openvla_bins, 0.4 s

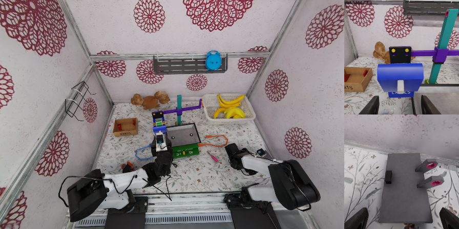R 483 273 844, 82 10 56, 31 74 -60, 90. L -62 124 761, -15 -72 68, 99 -14 7, 54. Camera 881, -2 -64 -77

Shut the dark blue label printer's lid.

127 128 128 128 128 128 254 129 139 135 138 126 129 149
